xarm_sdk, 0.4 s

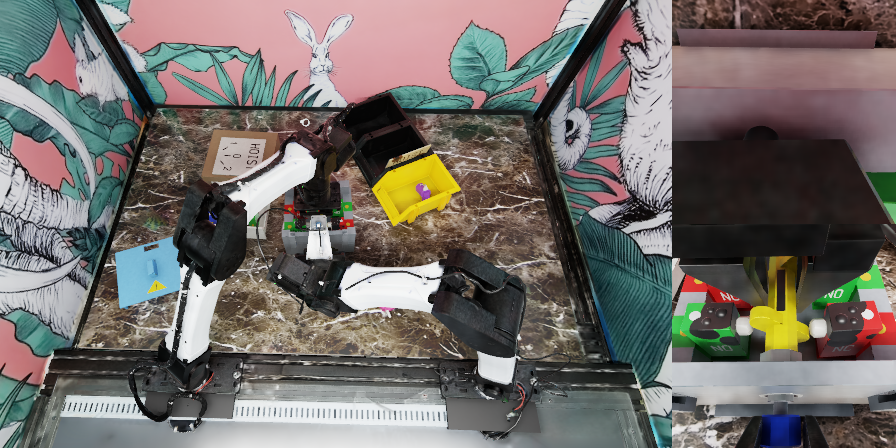R 260 51 73, 77 6 -63, 6 -100 -3, 21. L 353 57 70, 1 0 -100, 7 -100 0, 20. Camera -97 6 875, 47 1 -88, 2 -100 0
right.set_servo_cartesian([260.2, 51.5, 73.3, -177.5, -50.8, 1.4])
right.set_gripper_position(187)
left.set_servo_cartesian([352.5, 57.3, 70.3, -179.9, -0.3, 3.9])
left.set_gripper_position(181)

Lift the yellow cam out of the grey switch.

right.set_servo_cartesian([188.0, 36.7, 73.6, -180.1, -49.7, 3.0])
right.set_gripper_position(0)
left.set_servo_cartesian([352.5, 57.0, 70.0, -180.0, -0.4, 3.6])
left.set_gripper_position(0)
